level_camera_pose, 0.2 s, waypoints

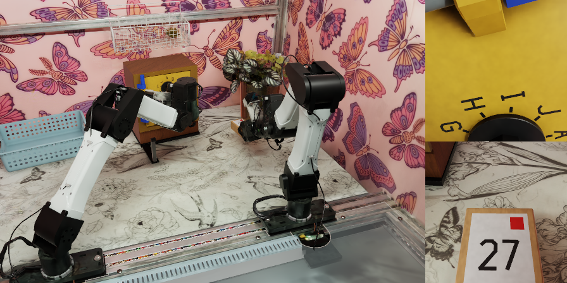R 112 619 1137, -41 45 80, 89 -1 46, 47. L -146 508 1199, -41 1 91, 22 -97 11, 43. Camera 715, 0 51 86, 100 0 0
R528655534459545580589499546047 L463627550459501591522403511043

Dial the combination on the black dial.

R528655534459545579589499546004 L463626550459500591478403490044
